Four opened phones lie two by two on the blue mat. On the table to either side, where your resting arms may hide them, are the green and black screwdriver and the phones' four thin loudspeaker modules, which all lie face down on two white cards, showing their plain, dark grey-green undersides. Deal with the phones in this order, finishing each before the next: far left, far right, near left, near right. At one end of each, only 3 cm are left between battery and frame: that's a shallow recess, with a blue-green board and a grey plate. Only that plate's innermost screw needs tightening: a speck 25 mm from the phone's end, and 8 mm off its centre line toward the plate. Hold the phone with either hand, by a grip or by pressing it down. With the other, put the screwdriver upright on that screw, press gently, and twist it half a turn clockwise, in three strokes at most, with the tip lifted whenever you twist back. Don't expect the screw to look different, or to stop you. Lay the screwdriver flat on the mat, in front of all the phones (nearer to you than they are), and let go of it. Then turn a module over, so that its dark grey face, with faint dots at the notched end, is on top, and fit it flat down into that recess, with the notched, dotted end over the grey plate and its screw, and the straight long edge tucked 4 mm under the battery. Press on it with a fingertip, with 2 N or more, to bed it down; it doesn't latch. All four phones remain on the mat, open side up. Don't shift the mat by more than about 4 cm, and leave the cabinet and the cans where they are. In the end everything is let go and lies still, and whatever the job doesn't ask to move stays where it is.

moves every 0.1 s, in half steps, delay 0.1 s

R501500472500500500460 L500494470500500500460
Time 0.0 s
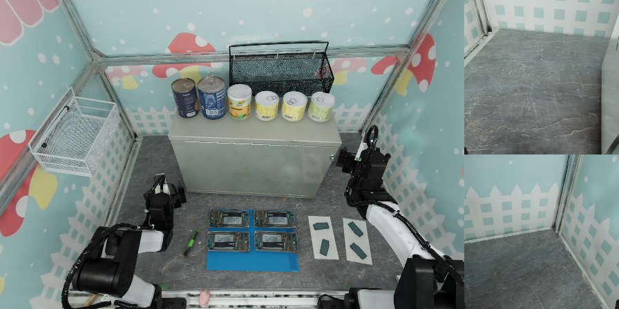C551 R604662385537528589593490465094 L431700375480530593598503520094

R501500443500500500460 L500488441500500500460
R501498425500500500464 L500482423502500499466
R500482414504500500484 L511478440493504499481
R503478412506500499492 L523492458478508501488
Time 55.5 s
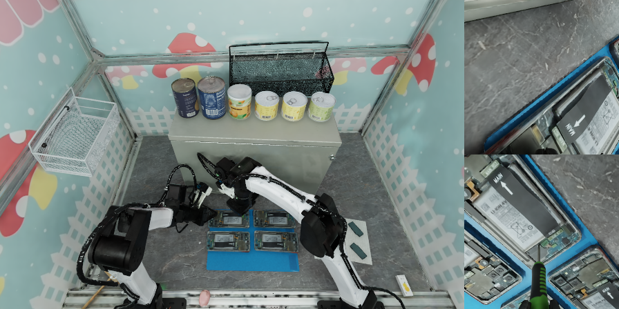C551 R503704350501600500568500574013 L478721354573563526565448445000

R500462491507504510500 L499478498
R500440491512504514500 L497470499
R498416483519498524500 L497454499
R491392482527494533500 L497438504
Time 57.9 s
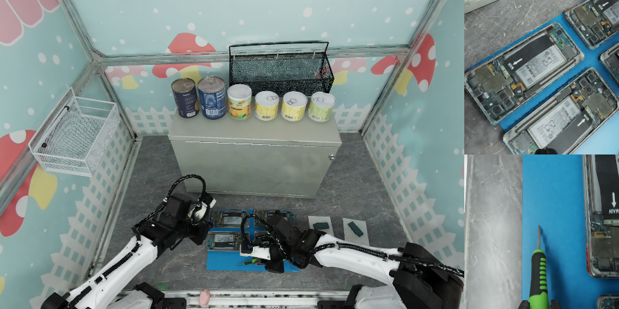C551 R512714309442581499504504600014 L476698332551577538575482436000

R490508515510498515500 L495458491519496506500
R486500516510498515500 L497458495520494503500
R483498516510498515500 L498456496520494503500
R487500514509498513500 L501452497521496500500
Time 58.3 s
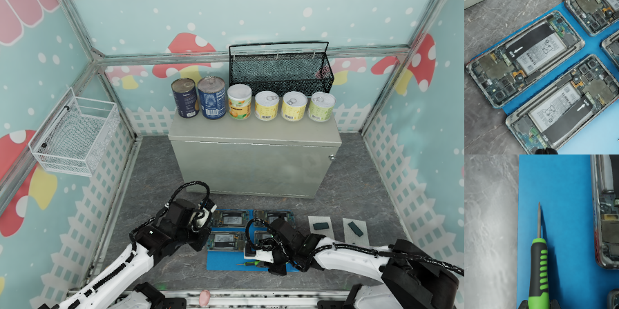C551 R515720309441581499504504600013 L475697328545579541576490435000

R487496514508498511500 L501454502520496499500
R484494513507498512500 L501452506519494497500
R484494513507498512500 L503450505520496496500
R486496512507498512500 L505446504520496496500
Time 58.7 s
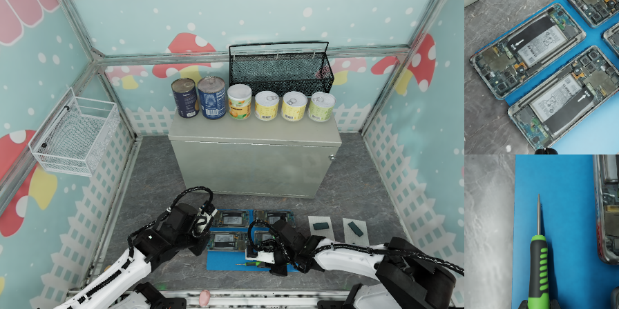C551 R515722309440580500504503600013 L474696326541581543576496435000

R486498512506498511500 L506444503521496493500
R486496512506498511500 L508444507520496494500
R485492510506500511500 L508444511519496490500
R486492507505500509500 L508446516517496489500
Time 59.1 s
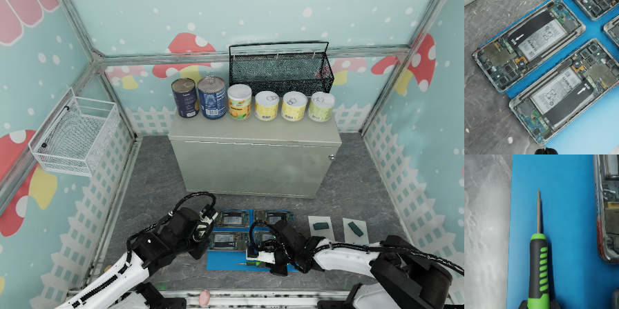C551 R516724310439579500503503600013 L474695323538581545576500435000

R488492507506500506500 L509446518518496486500
R490492507503500505500 L512446519518496486500
R489492506503500505500 L512446519518496486500
R489492506503500505500 L514446518518498486500
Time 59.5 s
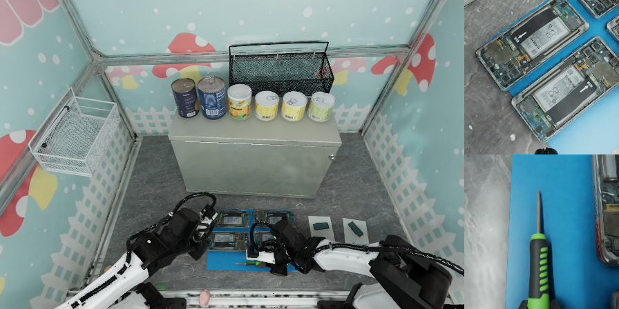C551 R515724310438578500503502600013 L473695323537581545576502435000

R489492506 L513454516516498487500
R491492505 L511470512511500490500
R494492506 L507484510506500494500
R496494505 L506492506
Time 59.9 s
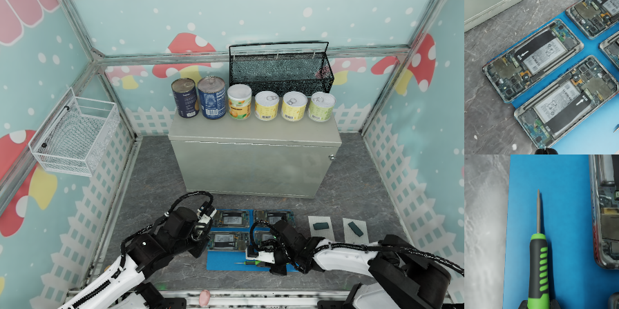C551 R515724310437578501503501600013 L474690325540577550577501436000

R495494503 L503494505
R496494502 L502496504
R496496502
R498496501
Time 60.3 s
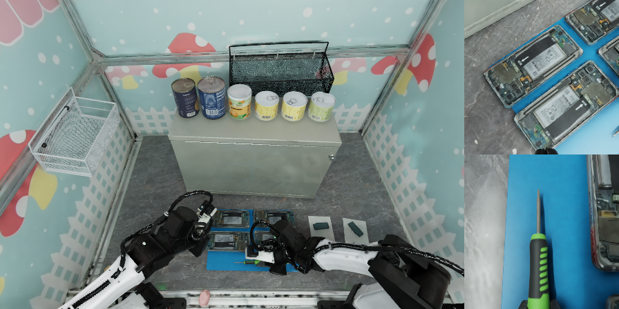C551 R514723311437577501503501600013 L475689325541575551577501436000

R497496499
R498496501
R498496501
R498496501
R497496499
R498496501
R498496501
hold
R498496501
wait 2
R498498501503500501515
R498498501503500501515
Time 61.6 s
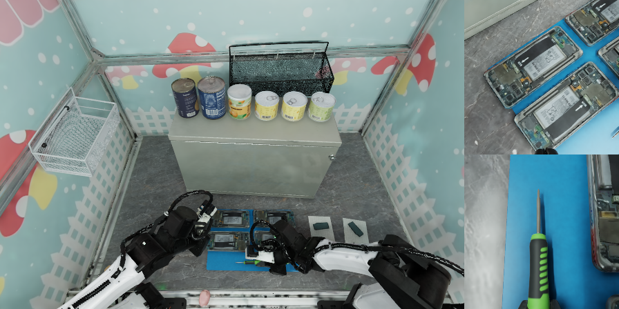C551 R514723311436577501503501600016 L475689325541575551577501436000

R498500501500500500509
hold
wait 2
R515464503
R530426505
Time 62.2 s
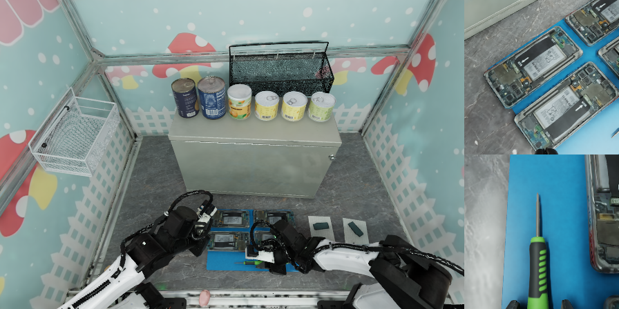C551 R514723311436577501503501600027 L475689325541575551577501436000

R554412517500498491500
R577426521499494480500
R596474515491492466518
R608508504487488457518
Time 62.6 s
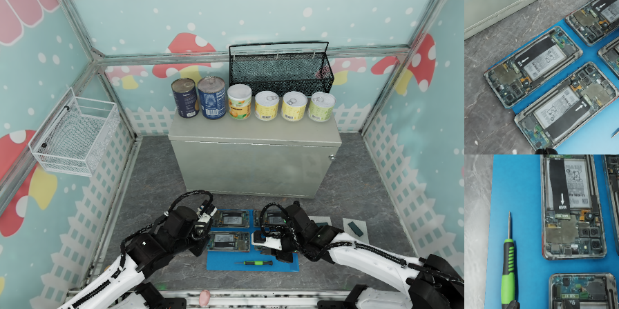C551 R519706319435576509506494600031 L475689325541575551577501436000

R602516496486486460511
R598516502488484461500
R599516507488486461500
R601516512490486460500
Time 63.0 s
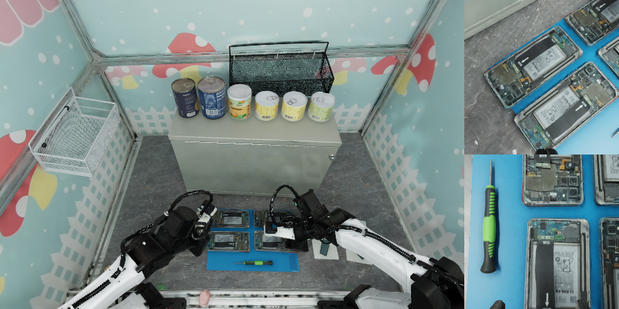C551 R533704324446584506504496600045 L475689325541575551577501436000

R602514514490486460500
R601514512490486460500
R601512512490486460500
R603512511490486460500
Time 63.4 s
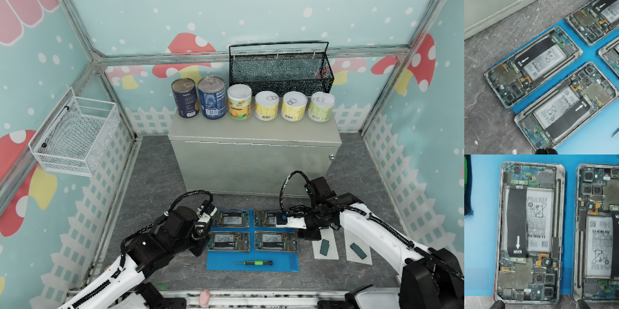C551 R546704332459591506502495600045 L475689325541575551577501436000

R603510511490486460500
R602510509488486461500
R599512508486486460500
R593516505486488460500
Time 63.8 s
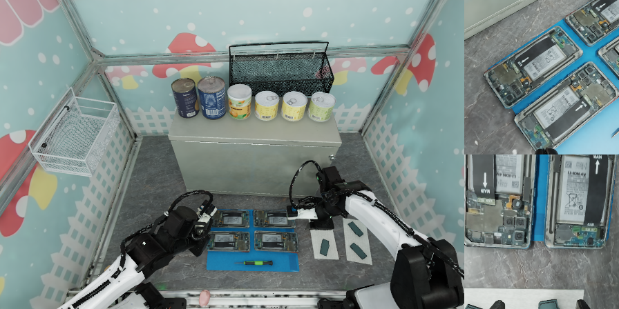C551 R559703339472596507499492600045 L475689325541575551577501436000

R583518499486488465500
R569518489484490470500
R556524486485490472500
R545528483484492474500
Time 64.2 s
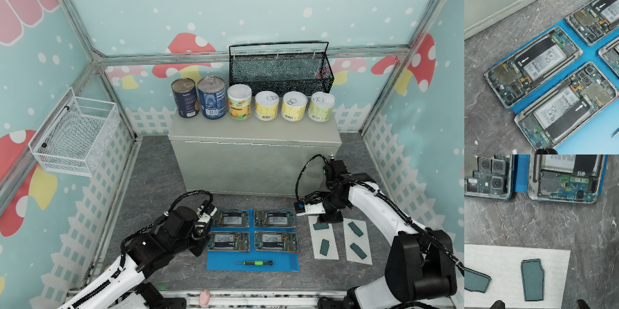C551 R569704344484598507495492600045 L475689325541575551577501436000

R540532481485494476500
R536530483486494478500
R535528484487496480500
R533528485488496481500
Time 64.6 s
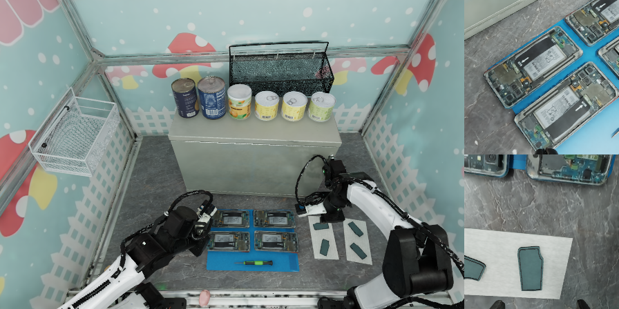C551 R572706345491599505493494600045 L475689325541575551577501436000

R532530483488496481500
R532530483488496481500
R529528478486496482500
R526526473485498485500
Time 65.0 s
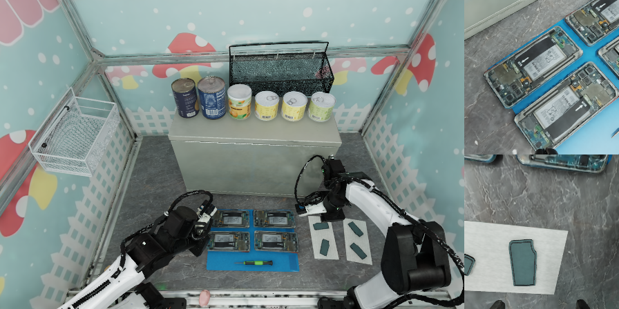C551 R574708347495600507492493599045 L475689325541575551577501436000

R523522470485498488500
R520522469483498489500
R519522467483498489500
R519522467484498491500
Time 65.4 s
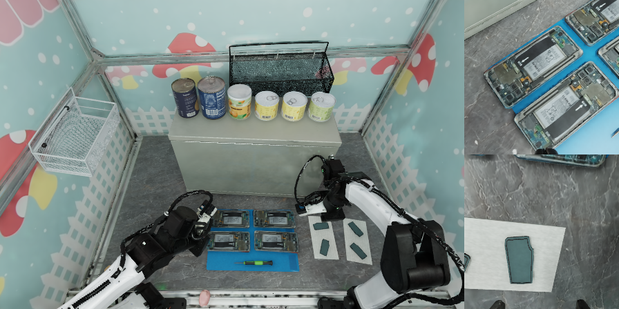C551 R574708347496600507492492599045 L475689325541575551577501436000

R517518468485498492500
R513512473487498493500
R507506483491498496500
R503502489
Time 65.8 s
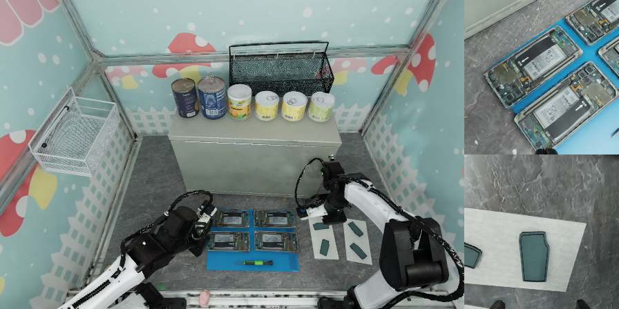C551 R576711344500600502491498600045 L475689325541575551577501436000

R499502494
hold
hold
hold
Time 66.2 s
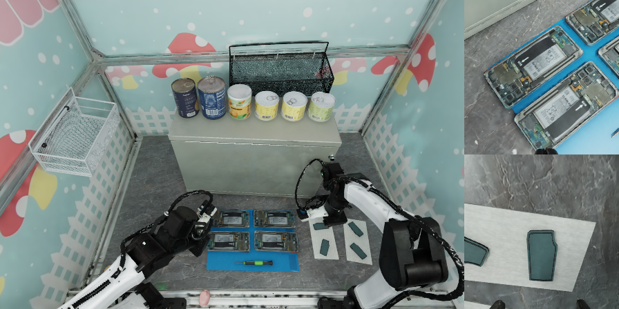C551 R577711343501600500490500600046 L475689325541575551577501436000

hold
R498522501
R499540503
R499550507
R498536517506500503500
R497526524511500503500
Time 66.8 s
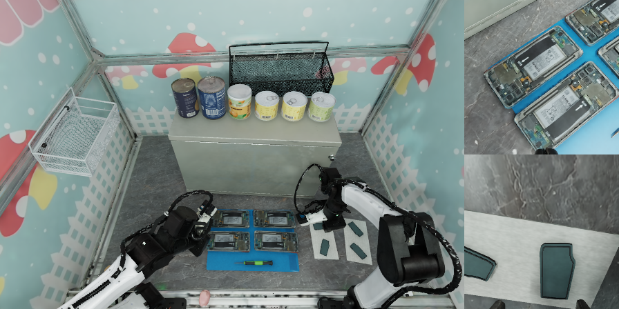C551 R577717341502600495490505599045 L475689325541575551577501436000

R495520525511500503500
R495522521508500503500
R496522518508500503500
R498518517508500503500
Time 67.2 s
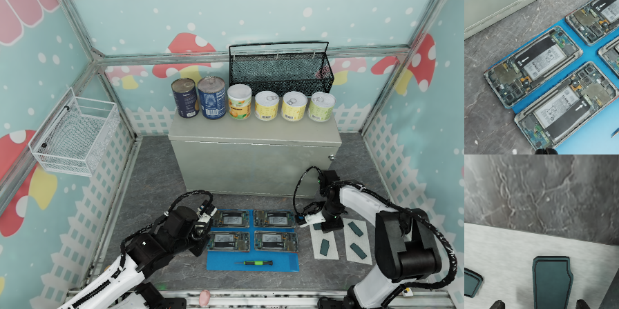C551 R577721342502600497490503599045 L475689325541575551577501436000

R496516518508500503500
R496516518508500503500
R497518515506500503500
R496512514506500503500
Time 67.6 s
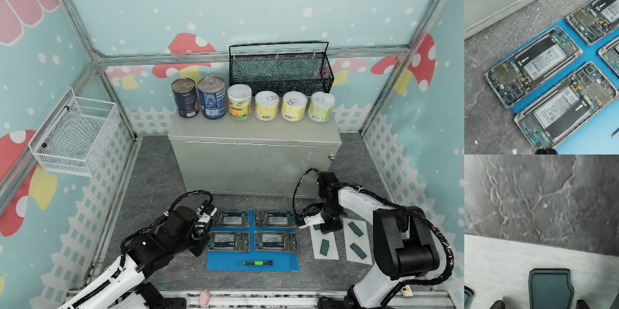C551 R577724342502600497490503599046 L475689325541575551577501436000

R497506515506500503500
R497502515506500503500
R496502514506500503500
R497502511
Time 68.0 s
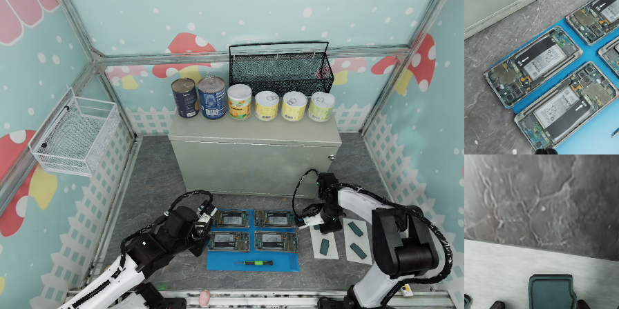C551 R577725342502600498490502599046 L475689325541575551577501436000

R497502511
R496502509
R497502506
R497500504
